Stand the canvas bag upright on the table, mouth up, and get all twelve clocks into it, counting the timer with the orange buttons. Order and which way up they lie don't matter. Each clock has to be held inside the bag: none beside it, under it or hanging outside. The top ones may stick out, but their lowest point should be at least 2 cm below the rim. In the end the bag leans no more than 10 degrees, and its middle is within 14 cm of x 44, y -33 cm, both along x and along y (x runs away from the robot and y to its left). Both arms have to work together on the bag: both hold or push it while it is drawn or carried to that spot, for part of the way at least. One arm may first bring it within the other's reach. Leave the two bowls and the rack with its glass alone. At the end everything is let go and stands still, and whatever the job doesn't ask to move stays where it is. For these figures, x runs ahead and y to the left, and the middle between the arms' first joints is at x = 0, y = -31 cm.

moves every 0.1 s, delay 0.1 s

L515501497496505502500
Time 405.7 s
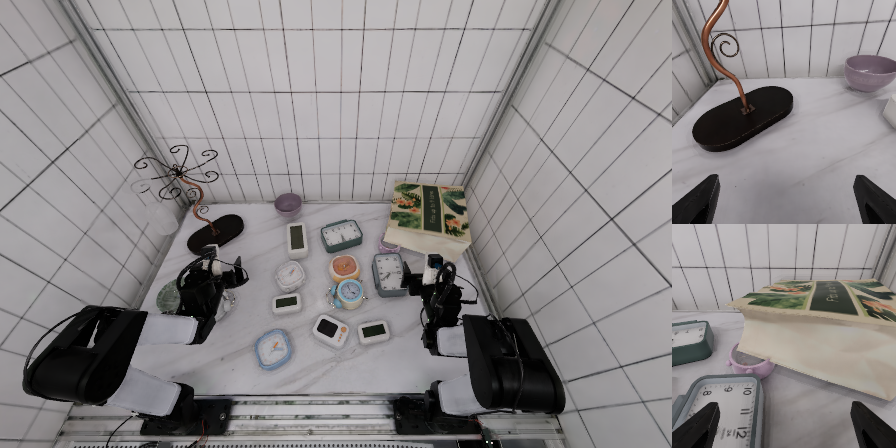C549 R564669360500518598600498501093 L409672365488527595599506510093

L530502494492510504500
L534500494491511505500
L537497494491512506500
L539498495490513507500
L535501494489512507500
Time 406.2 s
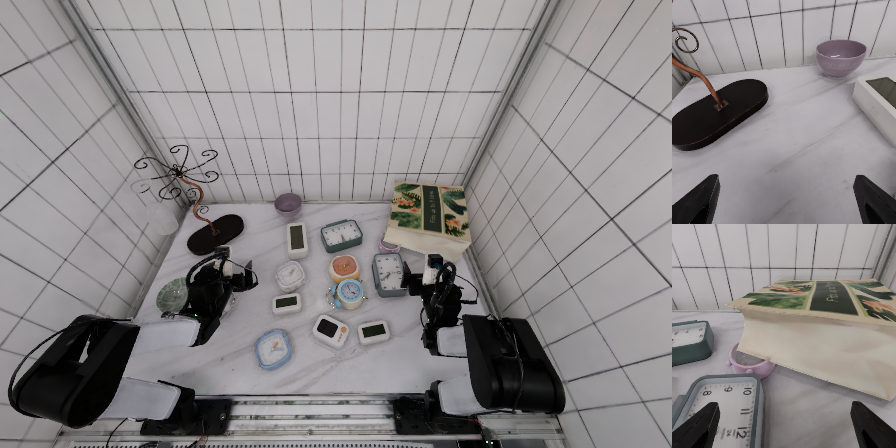C549 R564669360500518598600498501093 L422673363501537593599511495093

L536502493488513507500
L538502492488513507500
L535501492489512507500
L537501491489513507500
L537500490488514507500
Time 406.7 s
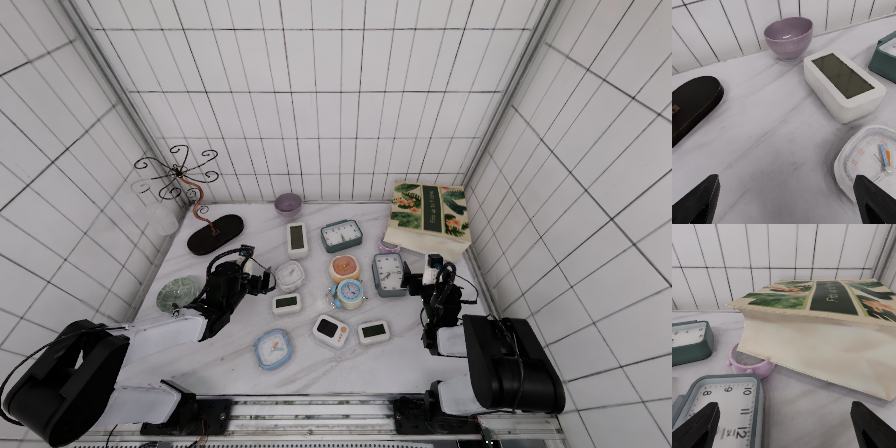C549 R564669360500518598600498501093 L436675360511548587596516479093

L535499491490513506500
L537499491489513507500
L539503489487514508500
L536505491488513507500
L536507489487514507500
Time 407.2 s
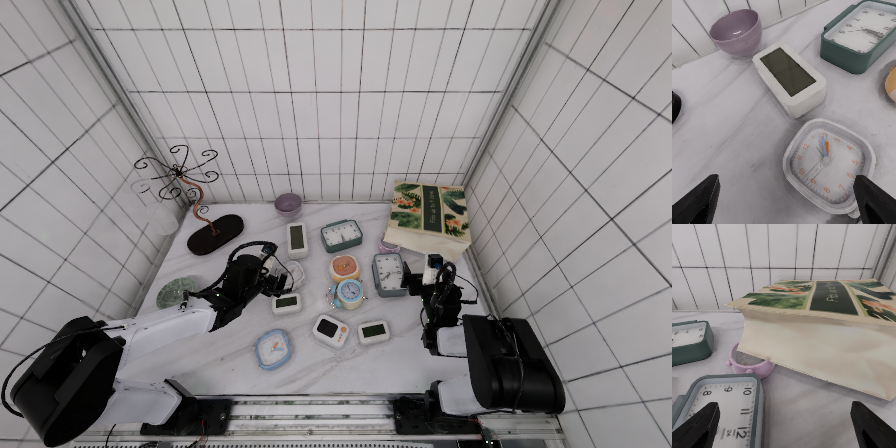C549 R564669360500518598600498501093 L451673358521559578590519461093

L537510487486514508500
L535507488487513508500
L537506488487514507500
L537507487486515508500
L533506487487514507500
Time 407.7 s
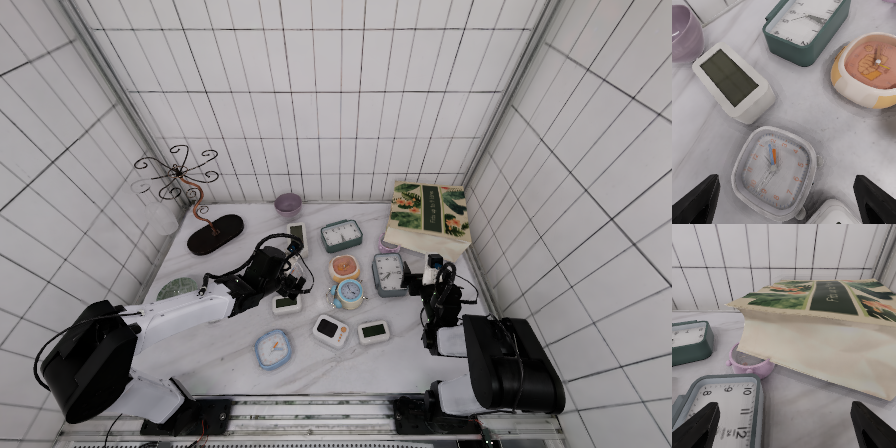C549 R564669360500518598600498501093 L466675355528571565581519444093

L536506486487515508500
L537507484486515508500
L534506486487514508500
L535507484486515508500
L535507482486516508500
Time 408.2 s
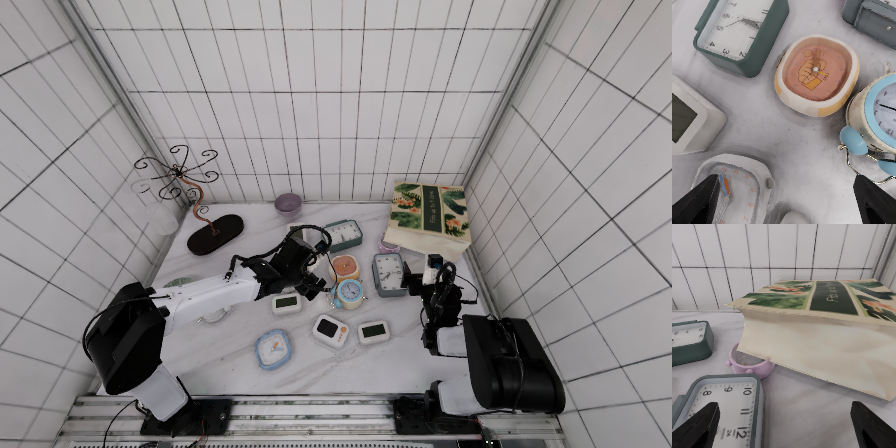C549 R564669360500518598600498501093 L482675353533581549568516429093

L532507483487514508500
L533507482486515508500
L530508481486515508500
L529507483486514508500
L517507483489510507500
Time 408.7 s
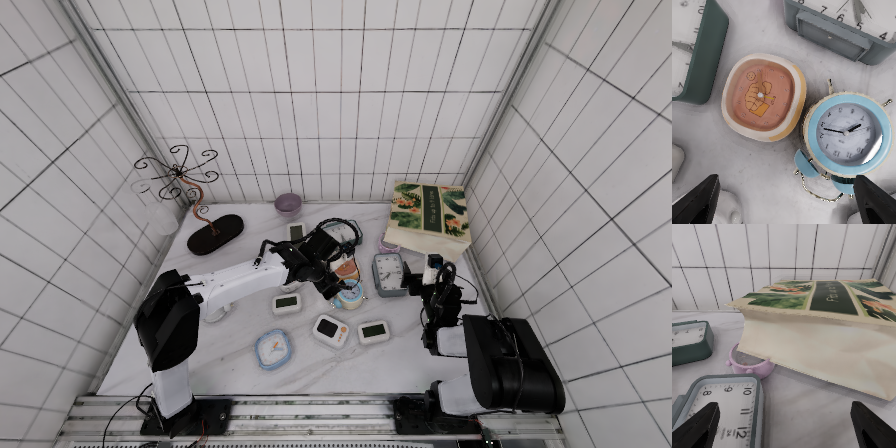C549 R564669360500518598600498501093 L498676350534589531553509416093

L513507483490509507500
L510506484490508506500
L513504487491508505500
L512505488492508504500
L509506487493507504500
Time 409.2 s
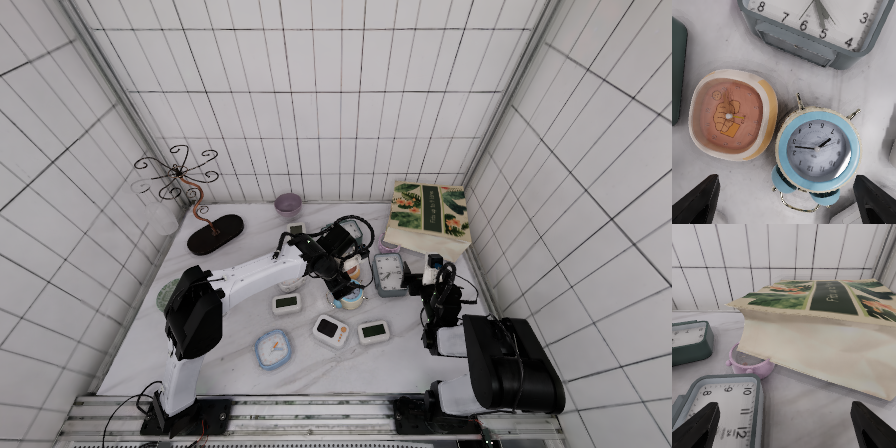C549 R564669360500518598600498501093 L504677348532592522546505411093

L508505487493506504500
L508504489494506504500
L508504489494506504500
L507504489494506504500
L504505489494504503500
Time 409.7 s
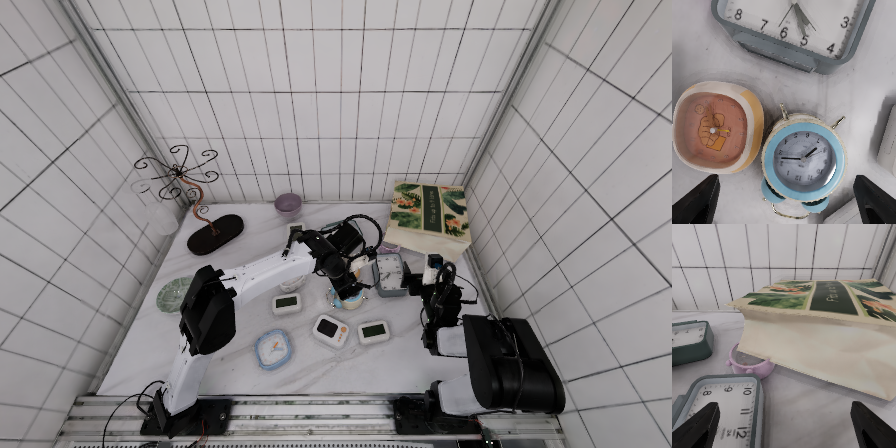C549 R564669360500518598600498501093 L508677347531594517541503409093

L501505490495503503500
L499504491496503502500
L500503493497503502500
L501503493497502501500
L501503493497502501500
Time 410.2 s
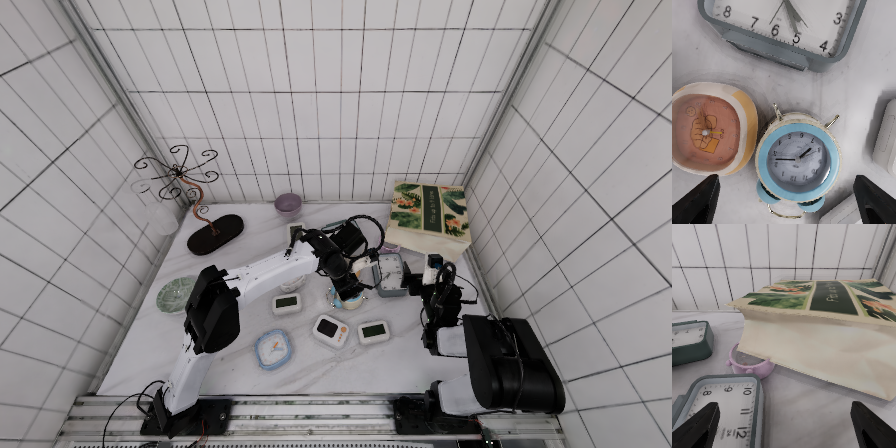C549 R564669360500518598600498501093 L509677346530594514539501408093

L501503494497502501500
L501502496
L500501498
hold
hold
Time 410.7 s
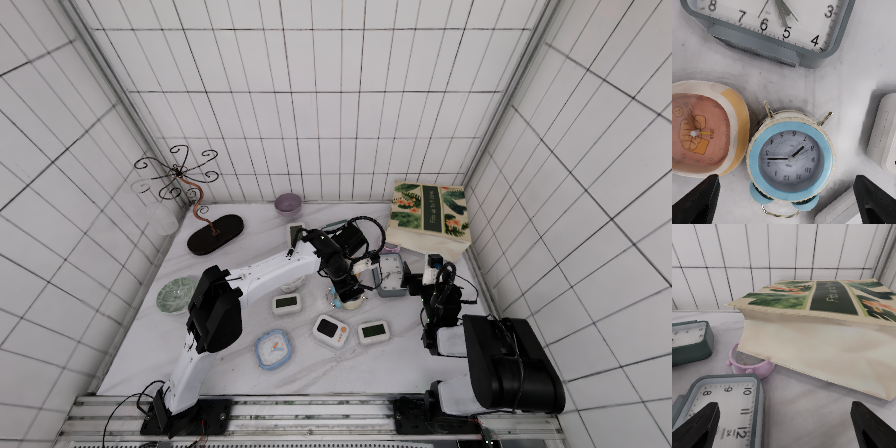C549 R564669360500518598600498501093 L509678344529595511538499407093

hold
hold
L502514500501498500500
L503529499501496500500
L503532499500496500500
L503536500501495500500
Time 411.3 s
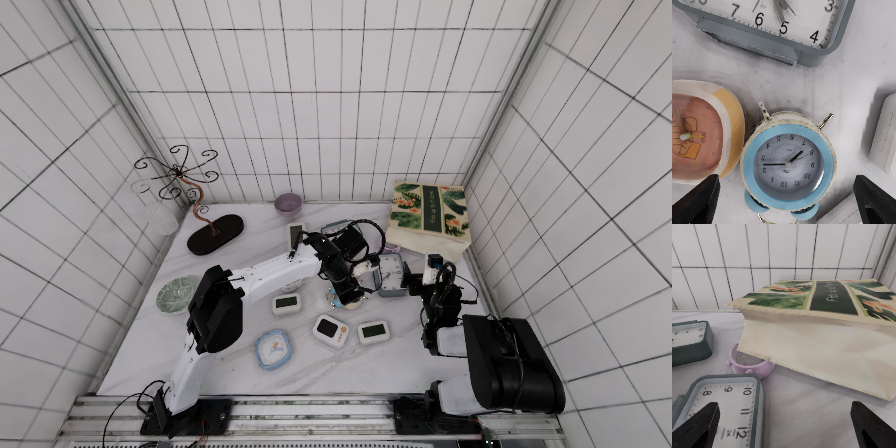C549 R564669360500518598600498501093 L509684343528595510538498408093

L505535504502494499500
L504535505502495499500
L504533506502496500500
L503522506503497500500
L501511506503497500500
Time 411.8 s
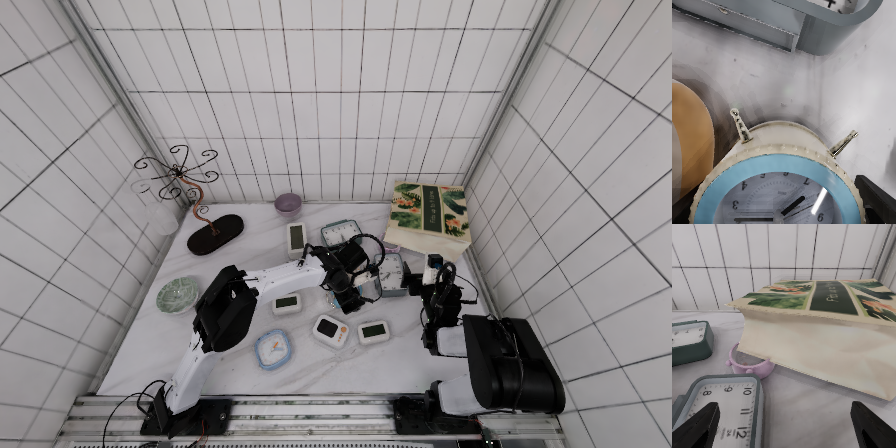C549 R564669360500518598600498501093 L511694343529595510540498408093

L498510503502497501460
L496510502501497502460
L496510501500497502466
L495509501500497502465
L496509501500498502465
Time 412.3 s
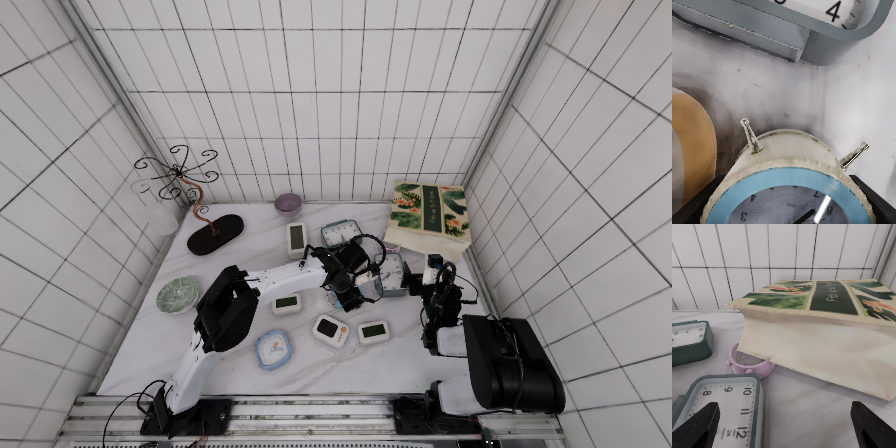C549 R564669360500518598600498501093 L512694344530594512541499409082

L496509500
L496509500
L496509499
L496509499
L496509499
L491495498
L487481497
L485475497
R493498509500501495494 L473469494500501503490
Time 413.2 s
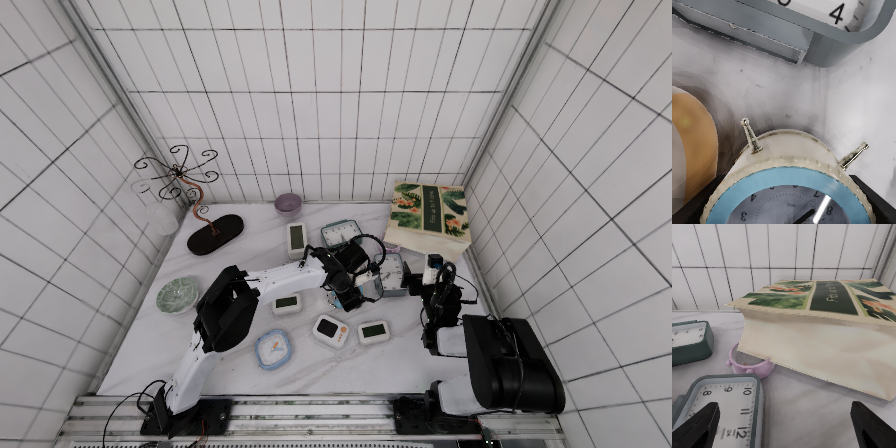C549 R564669360500518598600498501093 L511694344530594513542499409082

R486497517500503490494 L462463491500501503490
R481495525500504485500 L454458492501502503490
R489495522500505487500 L466458499503501500490
R494495521500507486494 L470456502505502498490
R493496522499508485494 L469458499505503498490
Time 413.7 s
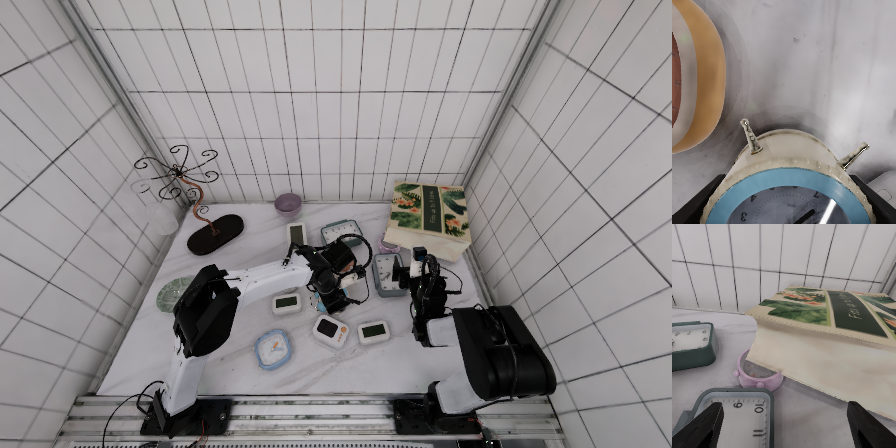C549 R557668366503517599599487499085 L497689340523597509542499409082

R486496527499508482500 L461459495504504499490
R491497521499506486500 L470462498504503498490
R495498520498507485493 L469462498504503497490
R495498521497508484493 L467465496504504497490
R488495526498508482500 L460466492503504498490
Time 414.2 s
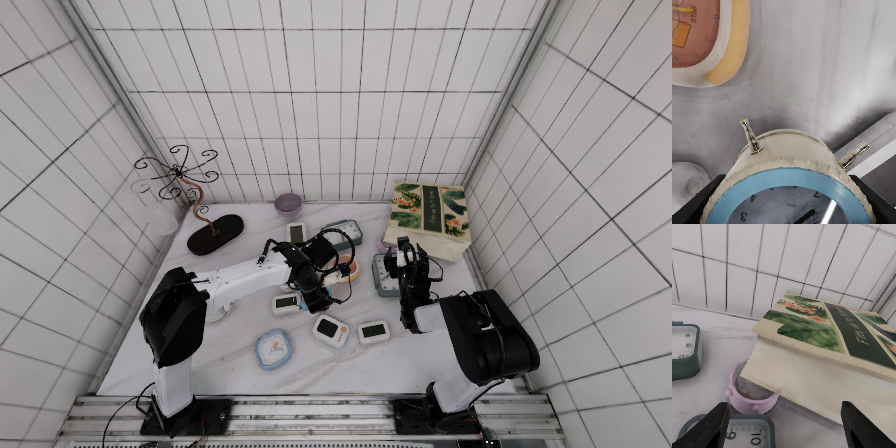C549 R552666374510516598596472494077 L485684337520597509541500409082

R490497520498506485500 L471467495503504497490
R494499518497506485494 L472468494503504497490
R495499519496507484494 L469471491503505497490
R490496525496507482500 L460473487502505498490
R491497519497505486500 L469473491502504497490
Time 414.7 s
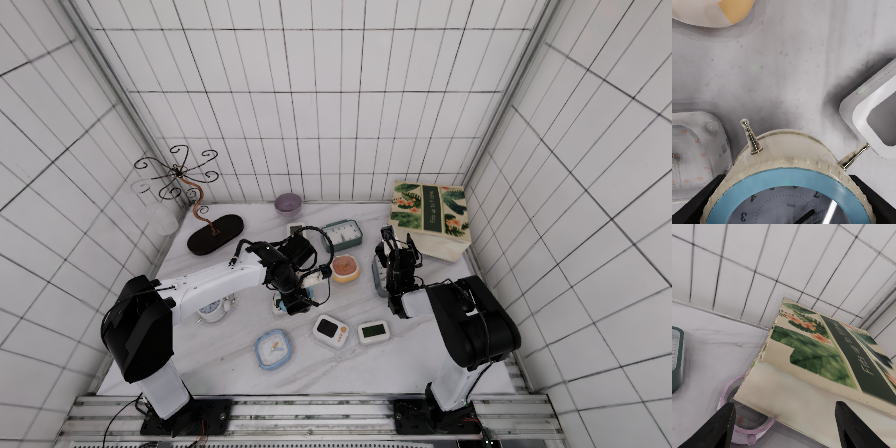C549 R548664382519515597589456489070 L471680335518598509539501408082

R493499518496506485494 L471474491502504496490
R495500519495507484494 L470477489501505496490
R490498524495507482500 L461479484500505497490
R492498518496505486500 L471479488501505497490
R494500517495506485493 L472479486502505496490
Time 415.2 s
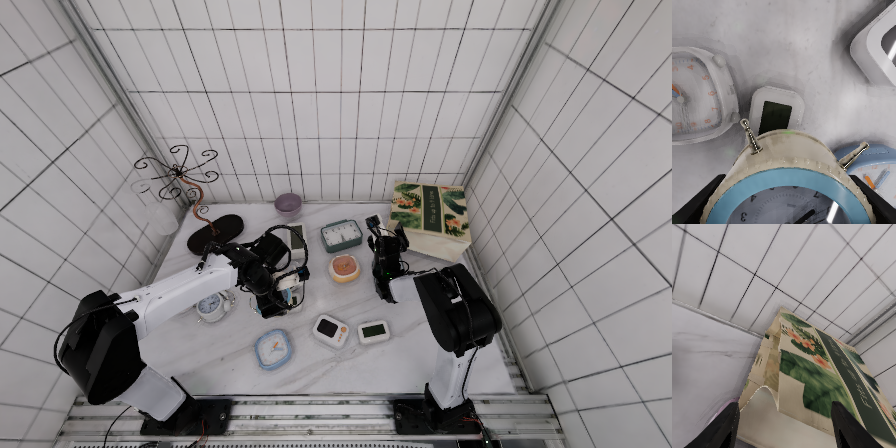C549 R543661391527513595579440486065 L454676331517598508538501407082

R495501518494507484493 L470483484501506496490
R492499523494507483500 L462485482501506496490
R493500517495505486500 L471484486501505496490
R495501516494505485494 L473485484501506496490
R497502517493506484494 L472488482501507496490
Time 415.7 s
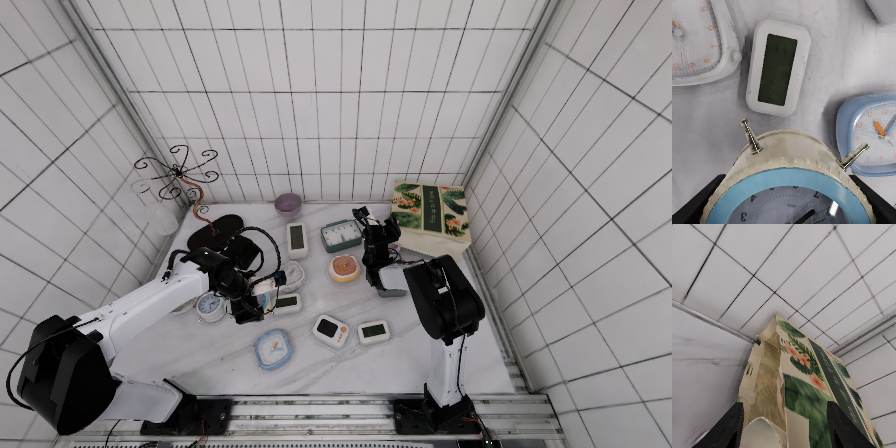C549 R541660398534512593568429484057 L442675327517598507536500407082

R494501522493507483500 L465491478500507496490
R494502516494505486500 L473490482501506496490
R496503515493506486494 L476491482501507495490
R497504515493506485494 L474494480501507495490
R497503520492507484500 L467496477500507495490
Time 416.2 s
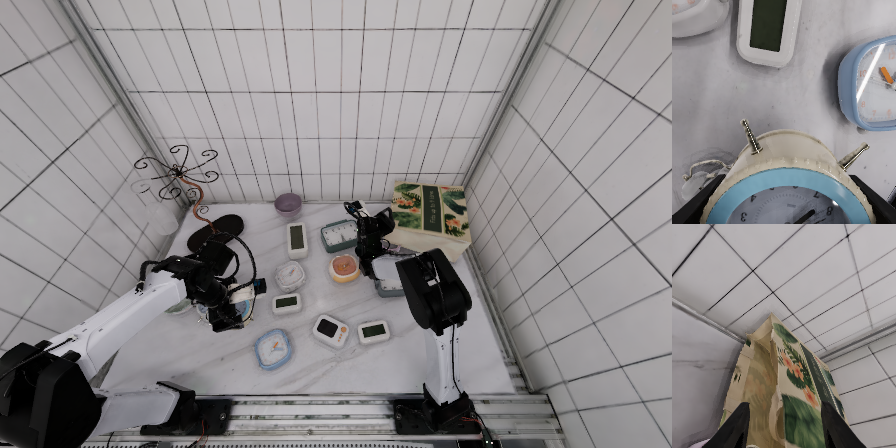C549 R540659405542510590555418484049 L429676322518598505534499406082

R497504515493505487500 L476494481501507495490
R498505514492506486500 L480495480501509494490
R499505515492506485500 L478499478502509493490
R498505519492507484500 L472502474501508493490
R498506513492505487500 L481498479502508494490
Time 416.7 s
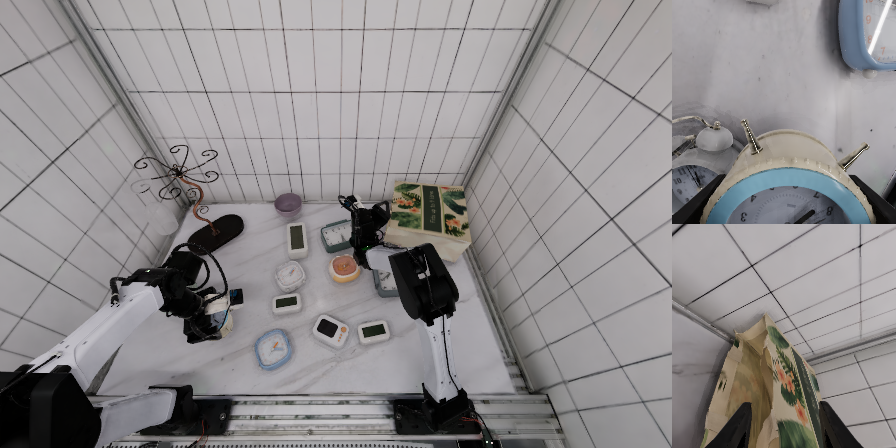C549 R539659412549509587541410486047 L415679315520598503532497405082

R501508512491506486500 L485501480504510492490
R502508514491507486500 L484505479505511490490
R503508518491507484500 L478510476506510489490
R503509513492506487500 L487503484506510491490
R508513514489508485500 L498508493507511493490
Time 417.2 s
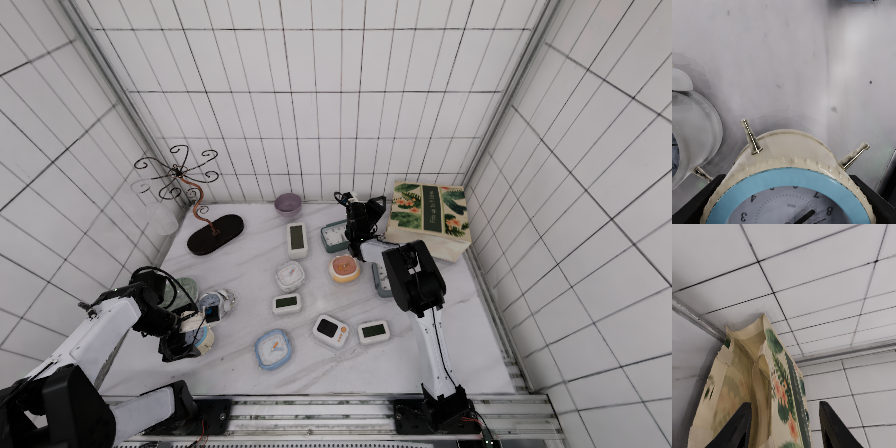C549 R539660418555507583526404490047 L403685307526597502530494405082

R511514519487510482500 L505515498507510493490
R515518524485511479500 L507523499505506493490
R522524523483513478500 L506523501505504495490
R519521513485510483500 L505511506506503496514
R513514505489507489500 L504502507506502497511
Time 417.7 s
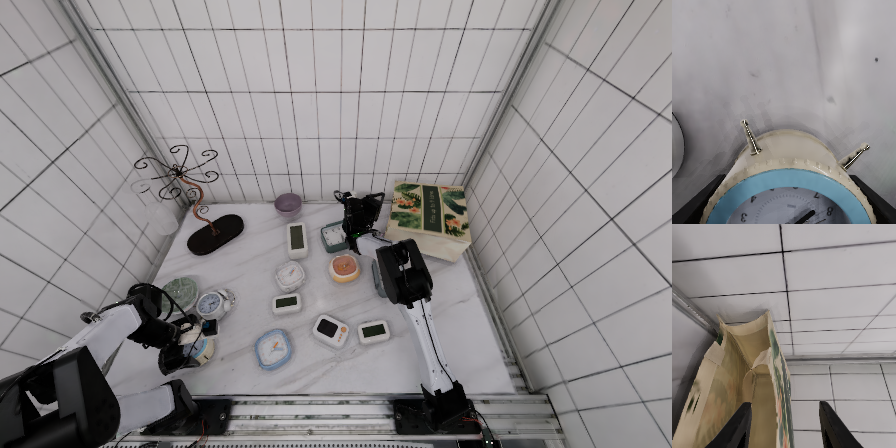C549 R542665426564505576506400501047 L403694304530595503522496402082

R506505500493504493500 L503501502503501497510
R503500501497502496500 L503499500502500497500
R501500501498502498500 L503496500502500497500
L504495498501500497500
R500502501 L505495498501501497500
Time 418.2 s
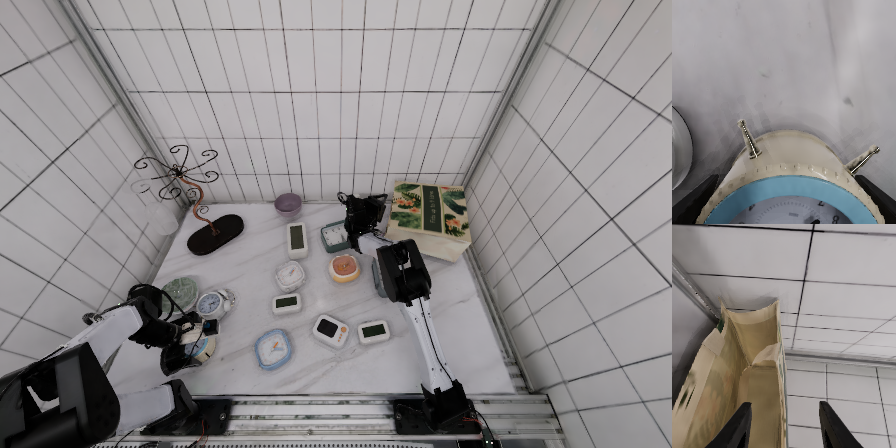C549 R545666427568505573499400507047 L402696306531595505521499402091

R500505501 L505495498
R500507500 L503482498
R500506500 L501472498
L498466500
L498474500
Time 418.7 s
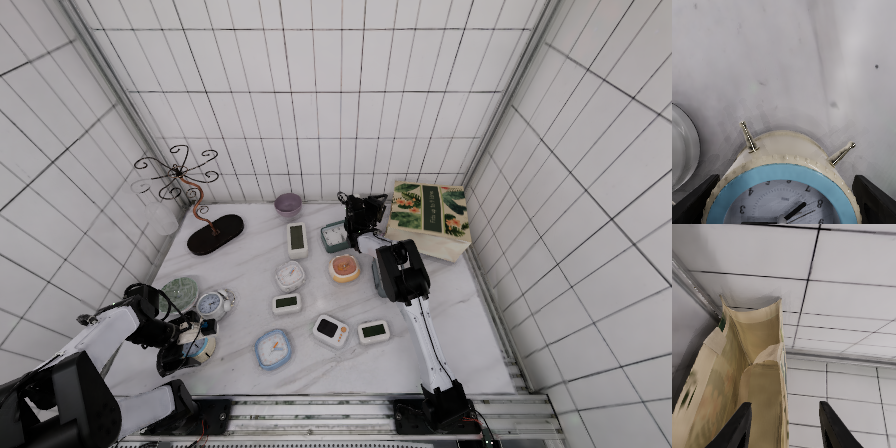C549 R545668427569505572499400509047 L403689306532594507520501402091

L500480497
L501482496
L499481499
L498481501
L498484500
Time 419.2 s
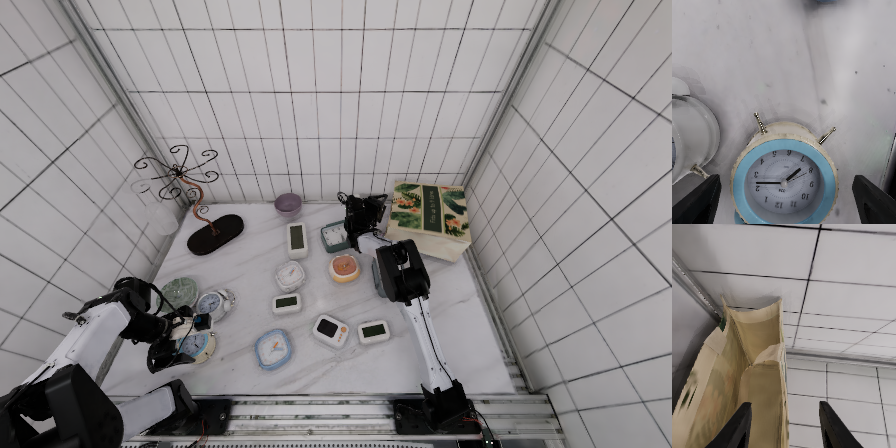C549 R545668427569505572499400509047 L403683305533594506520499402091

L499486500
L498486500
L498486501
L498487502
L498490502
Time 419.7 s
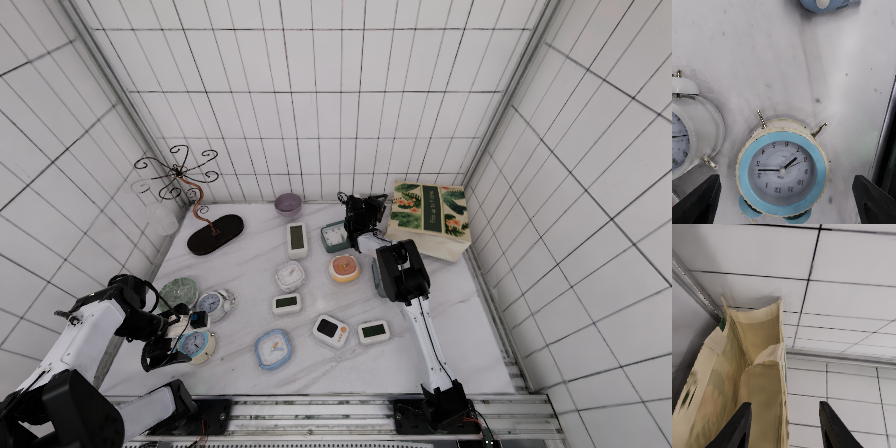C549 R545668427569505572499400509047 L403679305534594505520498402091

L498493502
L498495502
L498495502
L498495503
L498496503
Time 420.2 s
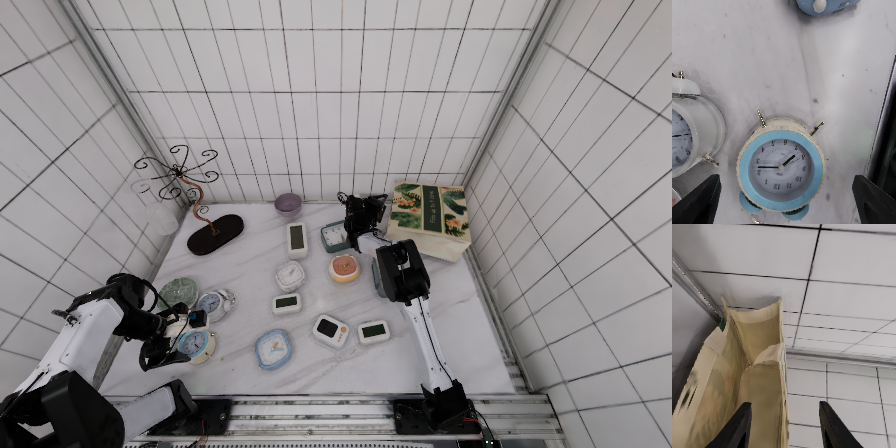C549 R545668427569505572499400509047 L403678305534594505520498402091

L499498502
hold
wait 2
R511498498501507500500
R521496496501514500500
R530497496500520500500
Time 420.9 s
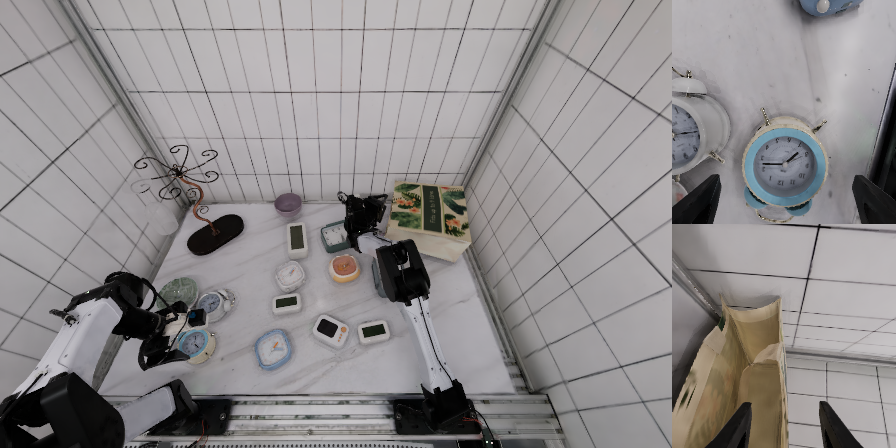C549 R545667427570505571499400508047 L402677305533594506520499402091

R536502496499523500500
R540509496496525499500
R540514496495525499500
R528515494494518498483
R516515492493511498483
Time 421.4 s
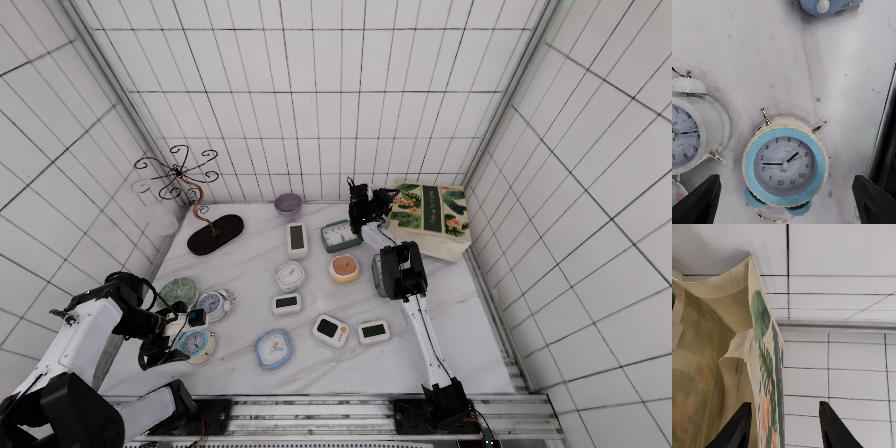C549 R557663428586504551503400502043 L402677305533594506520499402091

R506513492493506498492
R504508494495504498500
R502506496497503499500
R502506497497502499500
R501506498498501499484
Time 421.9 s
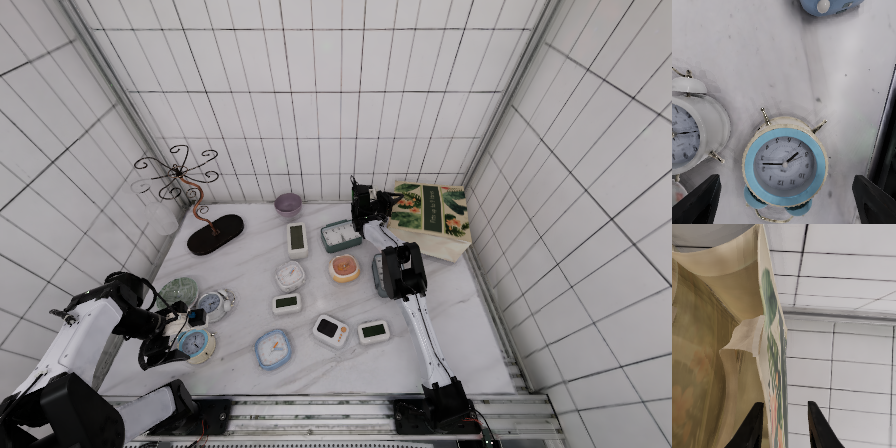C549 R560666427589505545502400506031 L402677305533594506520499402091

R501504499498501499484
R501503499499500499492
hold
hold
hold
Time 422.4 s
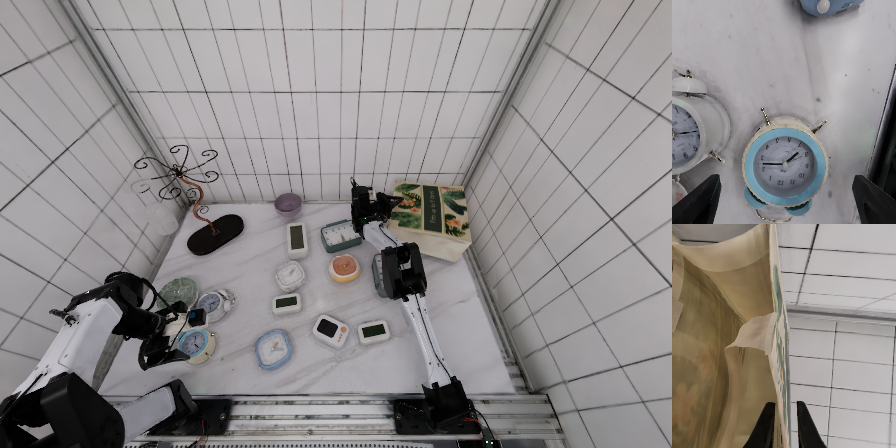C549 R560667426590505544501400508016 L402677305533594506520499402091

R500499500500500500484
R500498500500500500484
R500498500500500500494
R500498501501500501494
R500498501501500501495
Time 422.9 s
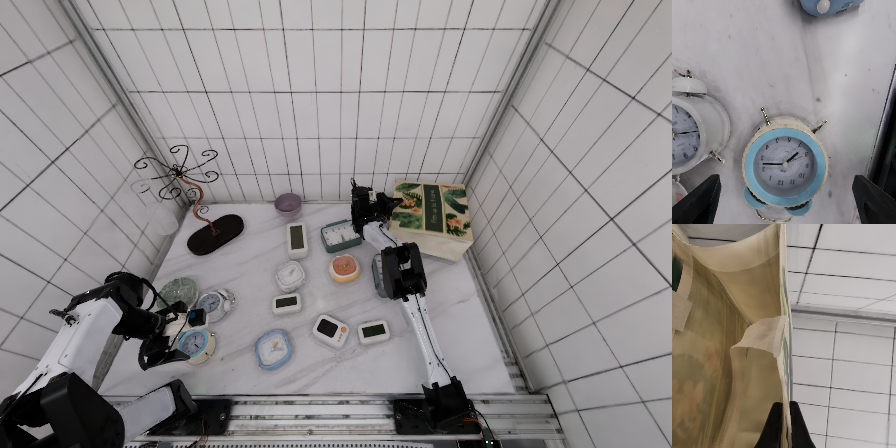C549 R560667426590504544500400509006 L402677305533594506520499402091

R500487499
R502476498502500503495
R504460487503498504495
R506444477505496506495
R507442465506494505495
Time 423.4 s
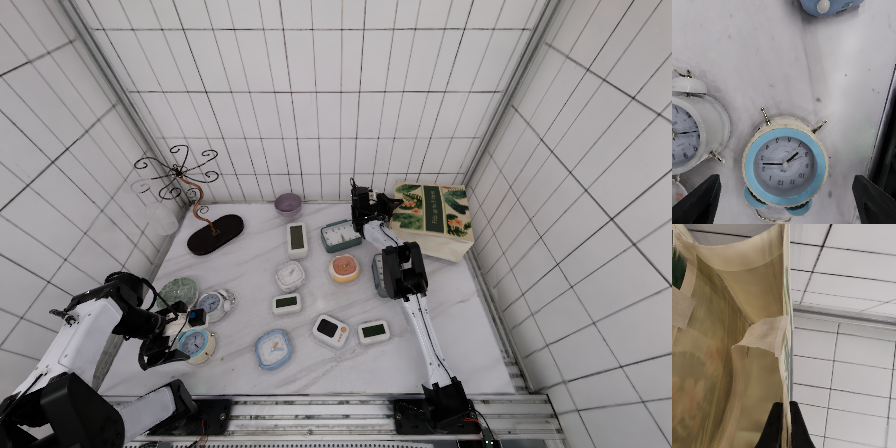C549 R561667423589508545501401515006 L402677305533594506520499402091

R506444461508493505495
R505455465509492504495
R504467467509492503495
R504474466508491502495
R503475467507491501495
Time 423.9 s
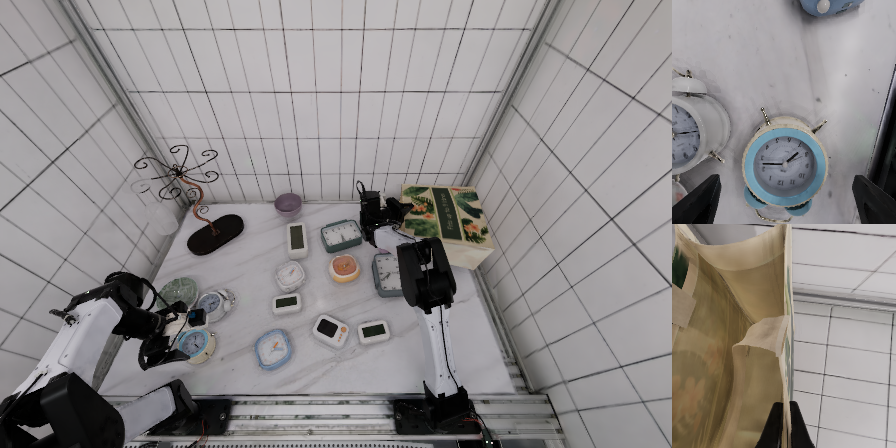C549 R565658408585510551504401514006 L402677305533594506520499402091

R502470466508490501495
R501465466509490502495
R501466467509491501495
R500468466508492501495
R498473465508492501495
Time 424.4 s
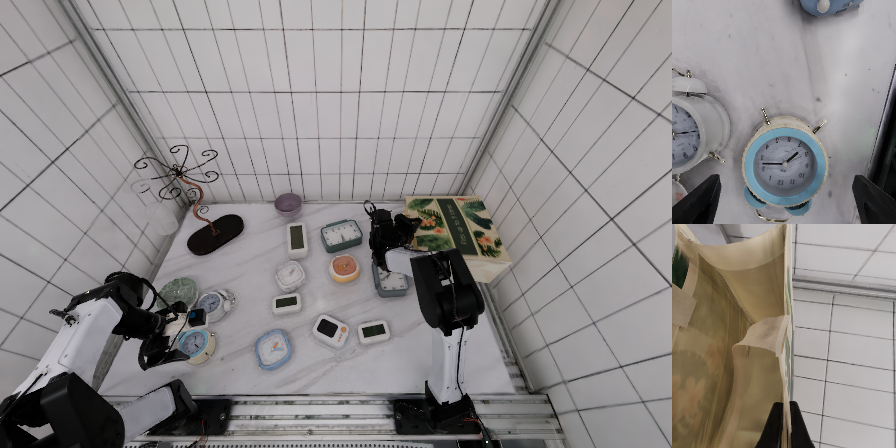C549 R568657391580511559503401514005 L402677305533594506520499402091

R497477466506493500495
R496477465506494500495
R496478463507496500495
R496479464506497500495
R497480463506498500495
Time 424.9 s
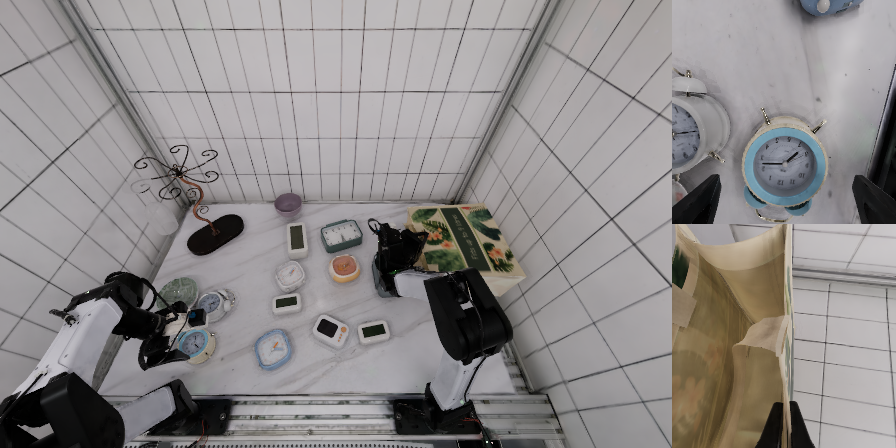C549 R568655374576510564502401513005 L402677305533594506520499402091

R498481460506499500495
R499484460505500500495
R502488459505501499495
R505492459505502499495
R506495461505502499495
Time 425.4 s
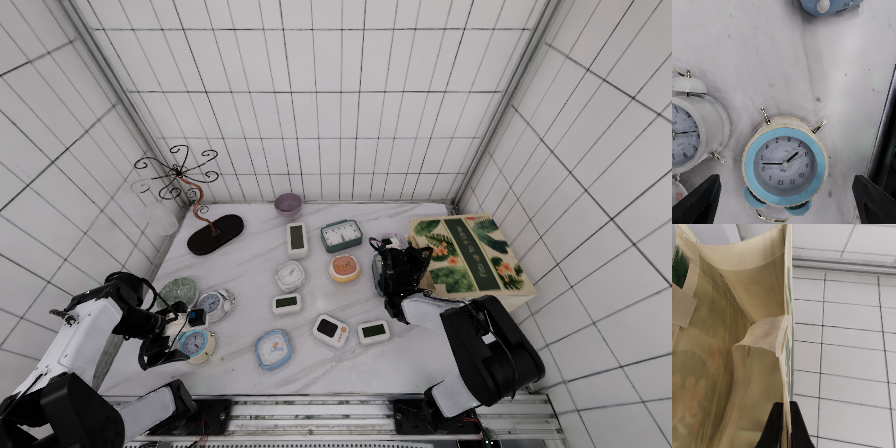C549 R568655358574509566501401512005 L402677305533594506520499402091

R508504468505502499495
R509512474505502499495
R509516479504501499495
R506518488504501499495
R503517495505501500495
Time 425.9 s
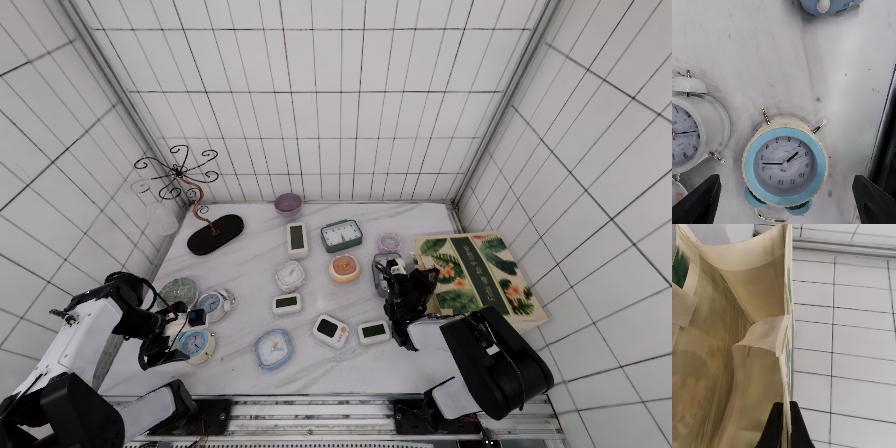C549 R572664347575508566499401513005 L402677305533594506520499402091

R501507499506501500540
R501497499506501501540
R501489499507501501527
R501491499504500501500
R501494499
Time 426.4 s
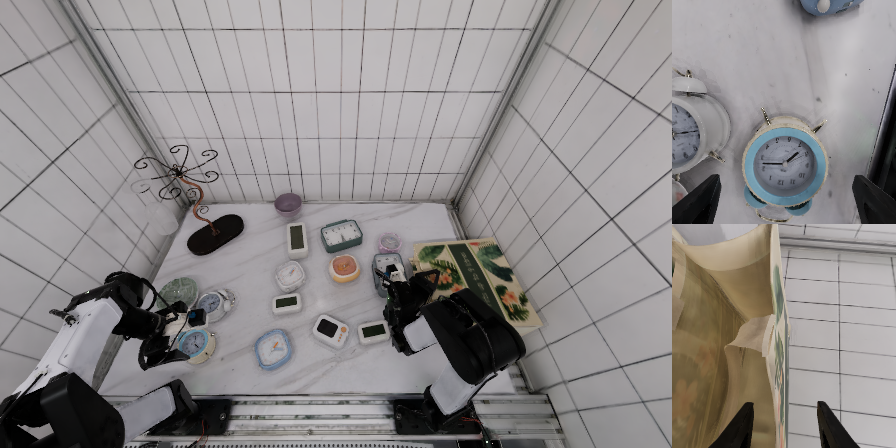C549 R572667347575506565500400509045 L402677305533594506520499402091

R501496499
R500496499
R500497500
R500498500
R485499501500495500500
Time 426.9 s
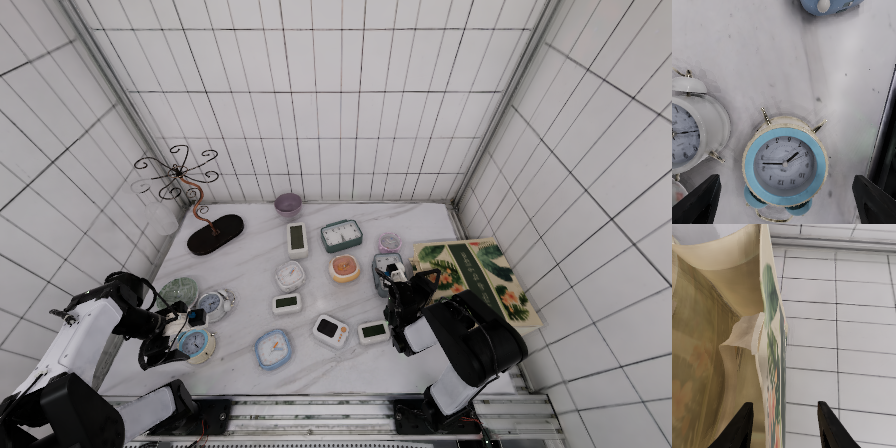C549 R572666347575505566500400508045 L402677305533594506520499402091

R469499501500489500500
R459499501500486500500
R460501503496484502500
R466502506492484505500
R473505509486484509509
